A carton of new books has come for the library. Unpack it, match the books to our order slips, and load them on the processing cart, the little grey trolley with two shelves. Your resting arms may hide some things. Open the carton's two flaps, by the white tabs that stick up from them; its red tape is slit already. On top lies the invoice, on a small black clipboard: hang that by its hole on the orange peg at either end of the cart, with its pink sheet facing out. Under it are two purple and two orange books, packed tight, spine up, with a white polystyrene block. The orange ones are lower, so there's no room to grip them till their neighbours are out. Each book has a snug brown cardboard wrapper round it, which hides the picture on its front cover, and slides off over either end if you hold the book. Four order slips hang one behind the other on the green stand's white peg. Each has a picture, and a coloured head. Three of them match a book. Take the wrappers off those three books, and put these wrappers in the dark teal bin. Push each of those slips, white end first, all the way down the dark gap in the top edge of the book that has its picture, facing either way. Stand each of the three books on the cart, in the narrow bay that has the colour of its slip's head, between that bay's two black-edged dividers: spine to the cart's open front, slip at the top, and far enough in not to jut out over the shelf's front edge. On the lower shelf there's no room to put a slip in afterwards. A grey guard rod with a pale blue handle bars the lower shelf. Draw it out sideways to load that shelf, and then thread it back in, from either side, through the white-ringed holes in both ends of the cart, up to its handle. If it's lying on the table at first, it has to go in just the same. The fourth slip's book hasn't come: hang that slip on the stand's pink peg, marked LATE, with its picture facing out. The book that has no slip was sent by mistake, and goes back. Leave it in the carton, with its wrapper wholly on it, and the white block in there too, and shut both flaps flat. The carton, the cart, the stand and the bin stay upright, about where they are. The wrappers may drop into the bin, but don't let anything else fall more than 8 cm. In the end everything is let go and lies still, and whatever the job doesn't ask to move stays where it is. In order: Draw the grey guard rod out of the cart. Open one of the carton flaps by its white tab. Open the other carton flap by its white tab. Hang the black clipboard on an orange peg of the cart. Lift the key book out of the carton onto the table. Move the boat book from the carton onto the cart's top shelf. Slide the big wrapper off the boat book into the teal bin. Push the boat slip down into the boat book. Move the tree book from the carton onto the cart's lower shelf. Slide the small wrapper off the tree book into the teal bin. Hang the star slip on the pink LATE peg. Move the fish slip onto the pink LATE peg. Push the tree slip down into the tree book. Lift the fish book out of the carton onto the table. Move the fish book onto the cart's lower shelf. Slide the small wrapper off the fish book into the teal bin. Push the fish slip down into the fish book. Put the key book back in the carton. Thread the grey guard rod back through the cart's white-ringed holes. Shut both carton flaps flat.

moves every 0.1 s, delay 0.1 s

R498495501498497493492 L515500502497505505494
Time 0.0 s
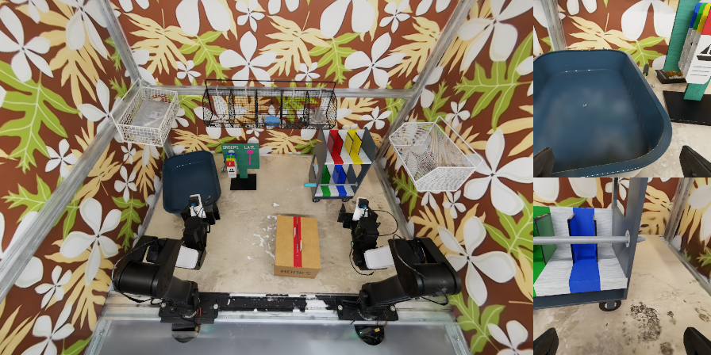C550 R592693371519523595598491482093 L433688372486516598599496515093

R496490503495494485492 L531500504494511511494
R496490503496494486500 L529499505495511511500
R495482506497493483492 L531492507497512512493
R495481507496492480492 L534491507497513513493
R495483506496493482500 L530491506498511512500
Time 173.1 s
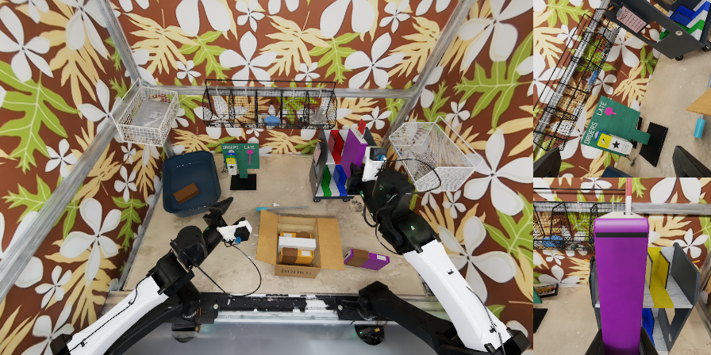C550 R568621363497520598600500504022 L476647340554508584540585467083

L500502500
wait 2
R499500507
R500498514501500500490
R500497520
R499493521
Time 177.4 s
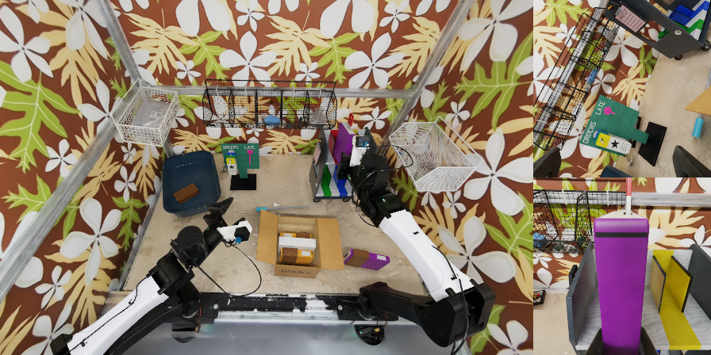C550 R567630385498522598600499503022 L476648340554508584540585466083

R501490518503499501490
R501490520503500501490
R501491521503500501490
R501492522504500501490
R502493521504500501490
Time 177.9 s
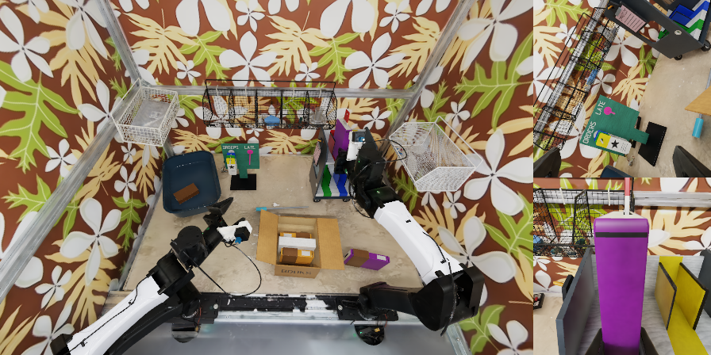C550 R567632392497522598600499503022 L476648340554508584540585466083

R502493518503500501490
R502492514
R502493510
R502495507
R503496505
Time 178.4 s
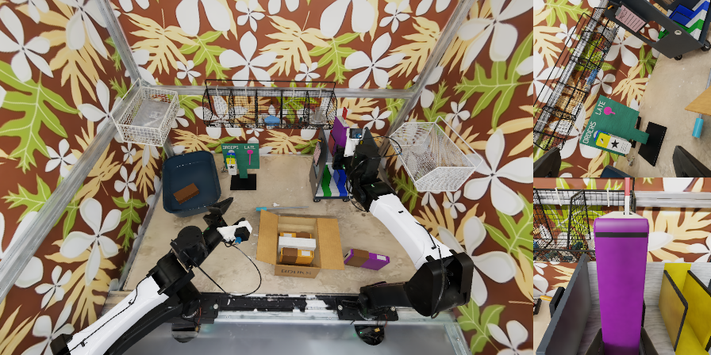C550 R567633398497521598600500504022 L476648340554508584540585466083

R503498504
R503501504
R503503504
R503504503
R503502503
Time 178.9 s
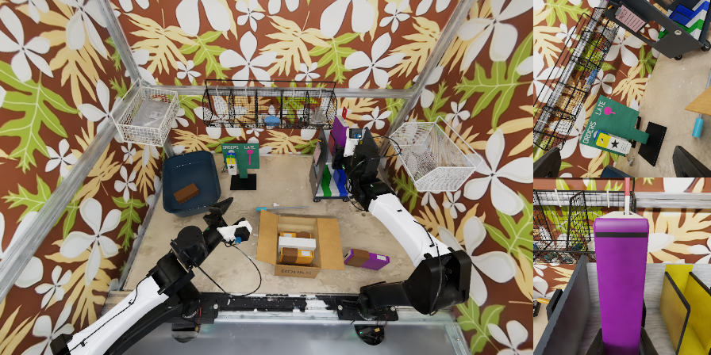C550 R567634399496520598600500504022 L476648340554508584540585466083

R503502502
R503502502
R503502502
R503502502
R502502501
R502501500
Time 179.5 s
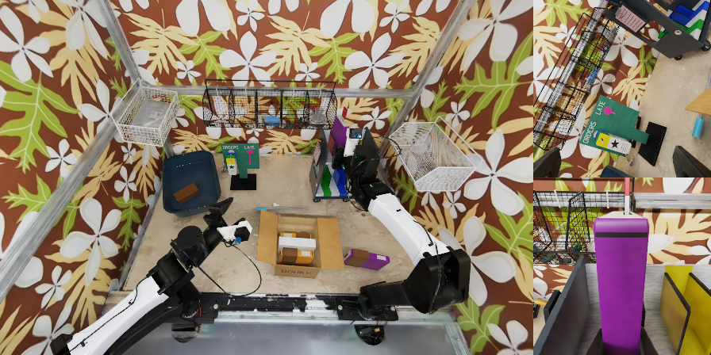C550 R567634399496519598600500504022 L476648340554508584540585466083

hold
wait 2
R500501500499501499525
R500501500499501499525
R500501500499500499521
R500505499
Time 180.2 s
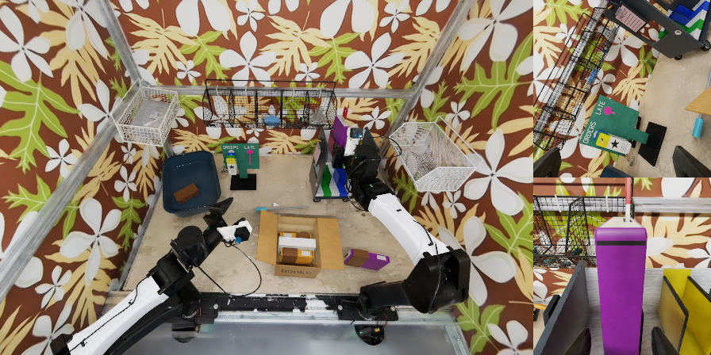C550 R567633400496517598600500504045 L476648340554508584540585466083

R500506499
R499506499
R500504492497500500500
R501503485497500500500
R502499475497501500500
R503494467
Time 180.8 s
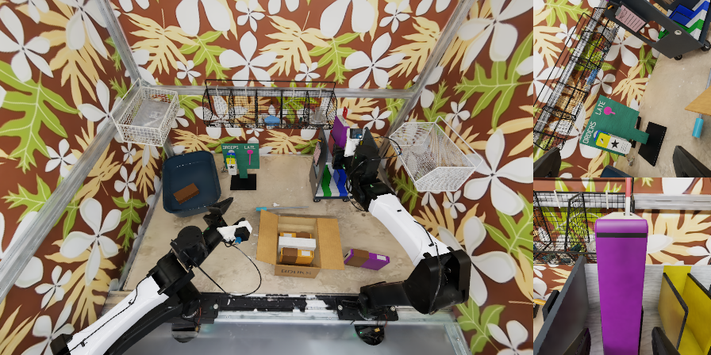C550 R567634399496519598600499504045 L476648340554508584540585466083

R502493460498501500500
R501496457497500499500
R494513462490496494500
R488527467484492490500
R483538472480489486500
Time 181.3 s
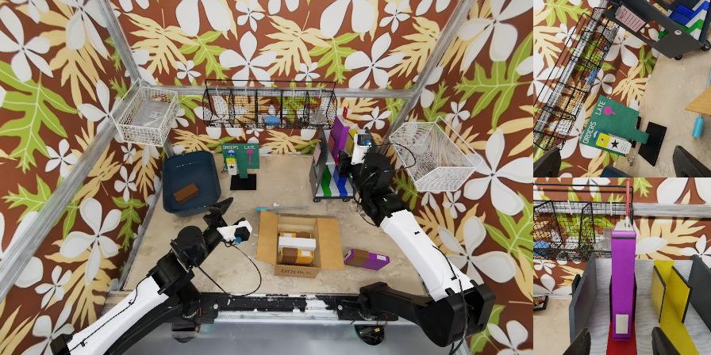C550 R567628384495519598600498506045 L476648340554508584540585466083

R482541473478486484500
R481535471479485484500
R481527469481484485500
R480523468483483486500
R480525468483483486500
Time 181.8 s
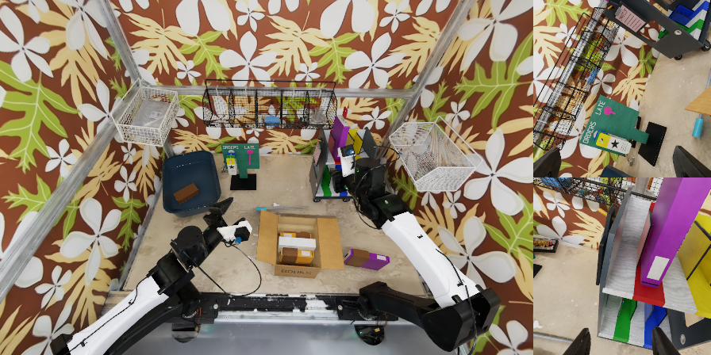C550 R561640377488542590597484521045 L476648340554508584540585466083

R481526467483483486500
R481526468483482485500
R482527468483482485505
R482529469482482485505
R482531469481482485500
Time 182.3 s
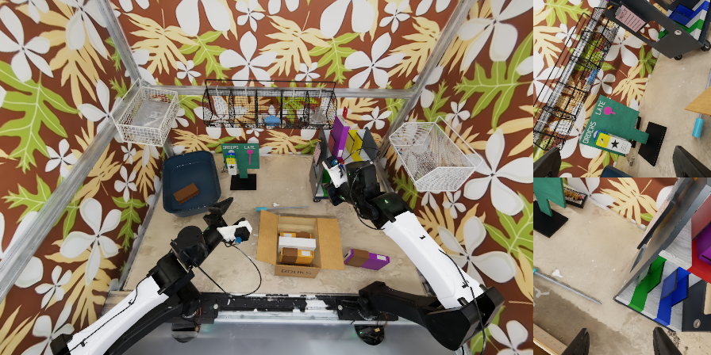C550 R553648366479562575585474546048 L476648340554508584540585466083

R482531469481482485500
R483530469482482485500
R484530468482482485500
R484529467483482486500
R485528467482482486500
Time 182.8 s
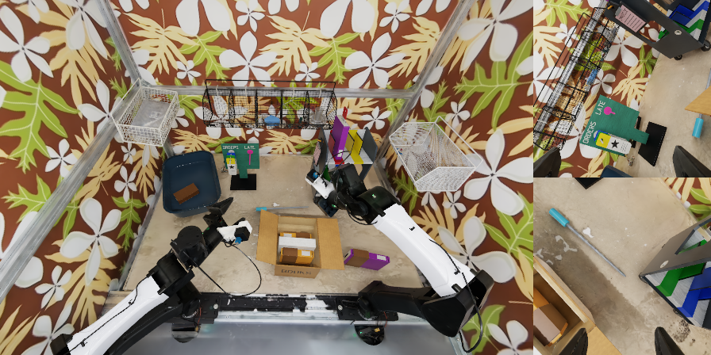C550 R546658357477579556568471568049 L476648340554508584540585466083

R485528467482482486500
R485527467482482486500
R486528466482481486500
R487527465482481486500
R488526466482481486500
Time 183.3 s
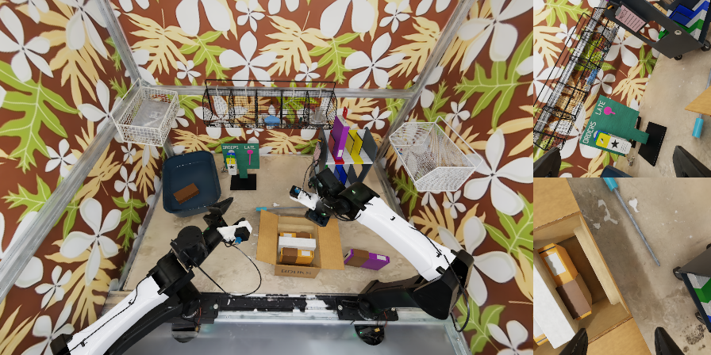C550 R538668347481592535545476586049 L476648340554508584540585466083

R487525465482482486500
R489524467483483486500
R491521469484485488500
R495518473486487489500
R499512478489492492500
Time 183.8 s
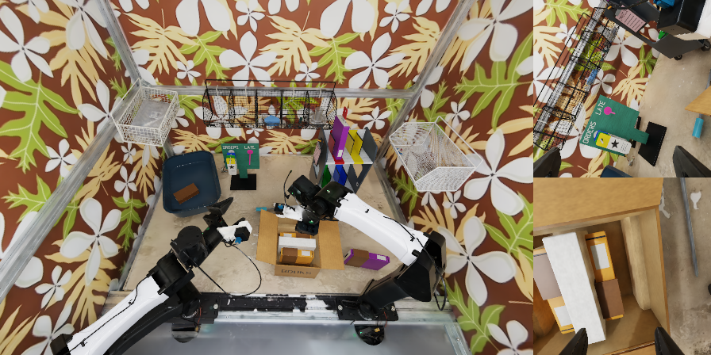C550 R531676339489598517523486596049 L476648340554508584540585466083

R500509480490493493500
R500508481490494494500
R500508482490494494500
R500510482490494493500
R501509482491494493500
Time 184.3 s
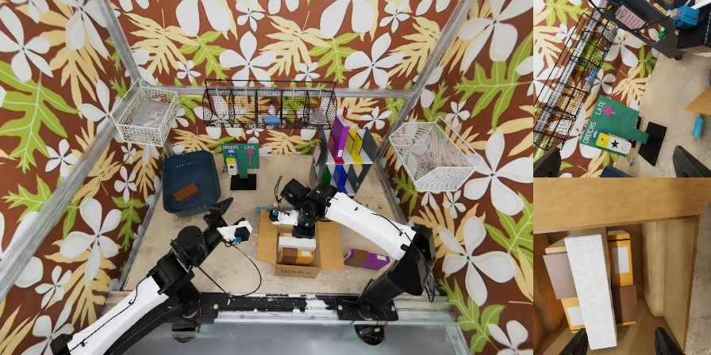C550 R529679336493599510515491598049 L476648340554508584540585466083

R500508482491494494500
R501508482491494494500
R502506484492496495500
R504505485493497495500
R505503487494498496500
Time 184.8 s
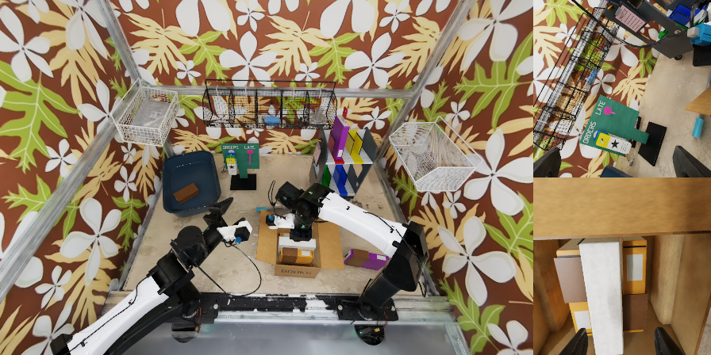C550 R527682334496600506509494599049 L476648340554508584540585466083

R506502487494498496500
R506502488494499496500
R506502488494499496500
R505502489495499496500
R504502492496499497500
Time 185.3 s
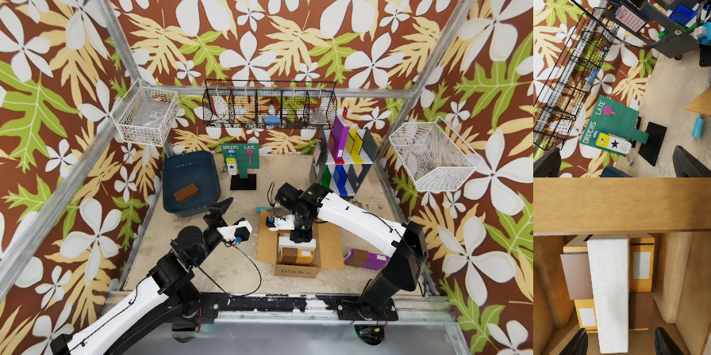C550 R528682332498600503508497600049 L476648340554508584540585466083

R502501496
hold
hold
hold
hold
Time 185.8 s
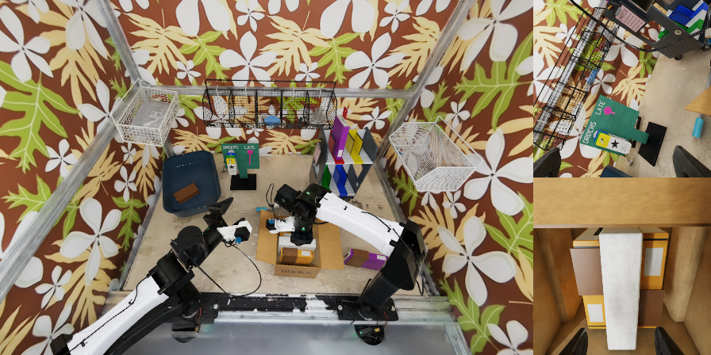C550 R528682331500600500507500600049 L476648340554508584540585466083

R499506502
R499511502502500501500
R499516502
R501520501
R500517502
R498516503503500502500
R498513503503500502500
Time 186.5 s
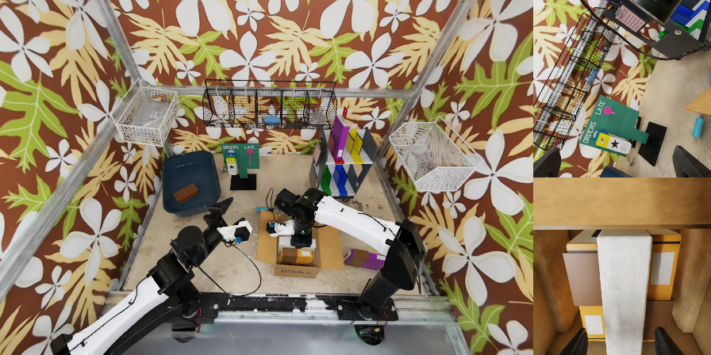C550 R529688330501600499507501600049 L476648340554508584540585466083

R498512503503500502500
R499510503503500502500
R499510502
R500510502
R501510501502500501500
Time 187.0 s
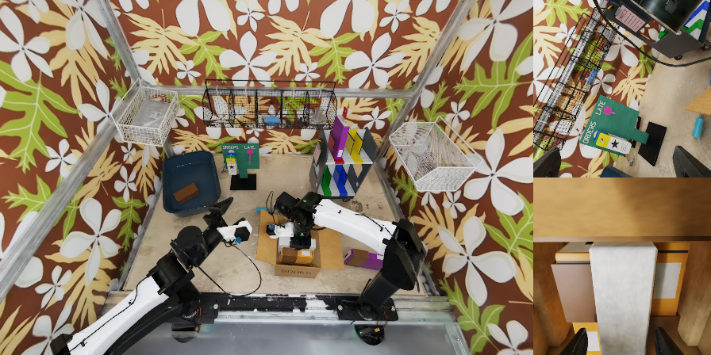C550 R529692330501600500507500600049 L476648340554508584540585466083

R501507501
R500505502
R500503502
R501503501
R501503501
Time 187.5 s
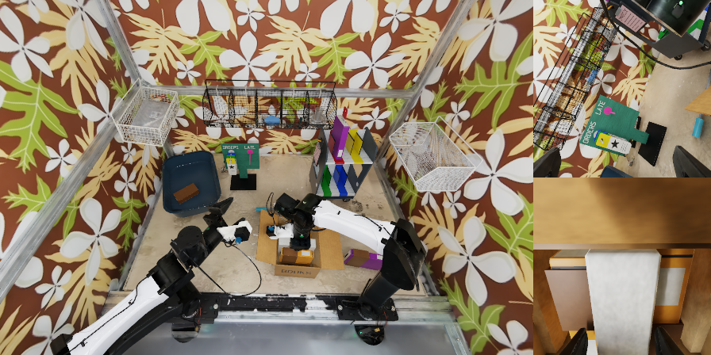C550 R528694330500600500507500600049 L476648340554508584540585466083

R502503501
hold
hold
R500498502
R500497501
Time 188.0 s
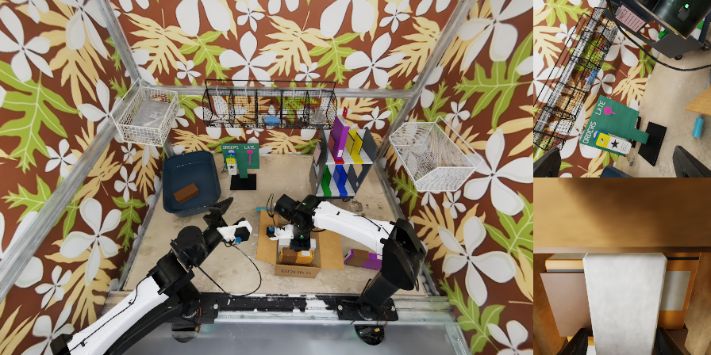C550 R529695330500600500507500600049 L476648340554508584540585466083

R501497501
R501498500
hold
hold
hold
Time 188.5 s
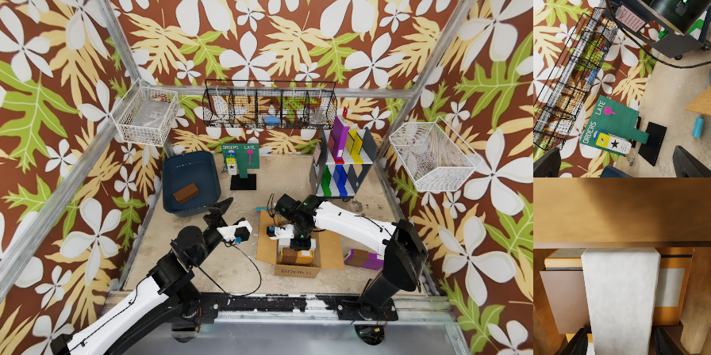C550 R529694331500600502507498600049 L476648340554508584540585466083

hold
R500500500499500500460
R500500500499500500460
R500500500499500500468
R500500500499500500468
R500500500499500500468
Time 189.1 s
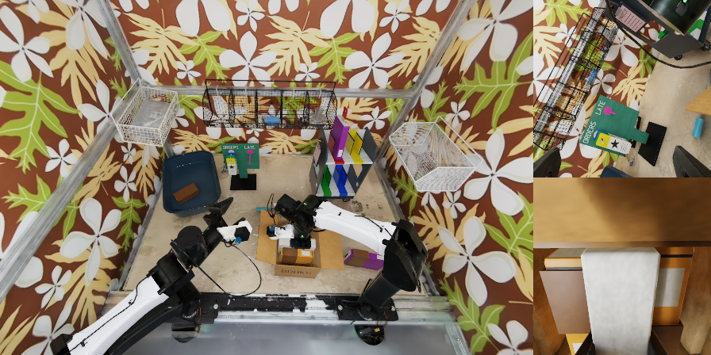C550 R529694331500600502507498600032 L476648340554508584540585466083

R500498502
R500495504
R500495509
R500495514
R499498518
R499501519
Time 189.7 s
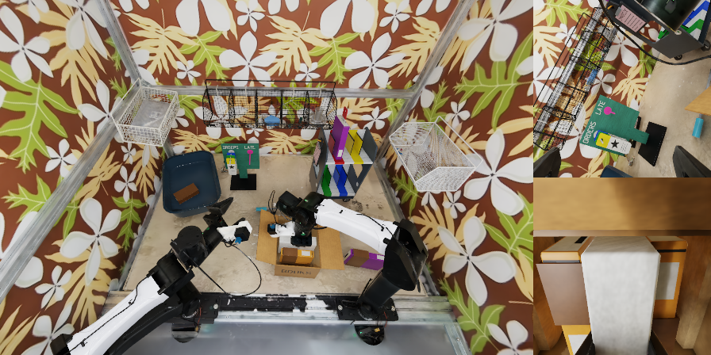C550 R529693332499600501507499600032 L476648340554508584540585466083

R498502514
R498502509
R497501500
R497501494
R497502490
